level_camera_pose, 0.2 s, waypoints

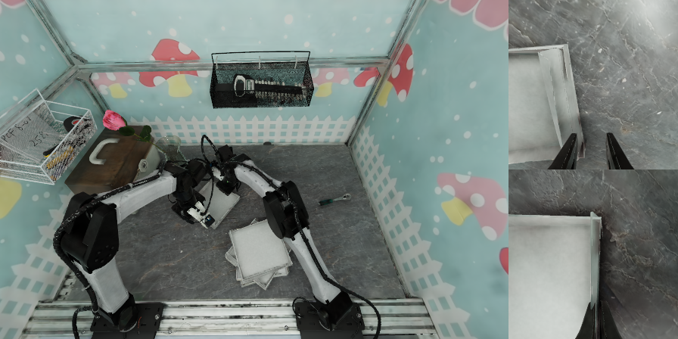R -126 769 509, -33 92 20, 54 1 84, 4. L -230 732 363, -1 100 -2, -63 -2 -78, 25. Camera 796, 0 78 62, 100 0 0
R468692377467592520554501584004 L442683341499600498437498422025

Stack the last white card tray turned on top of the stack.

R468692378467592521554501584000 L440684338499600498440498420017
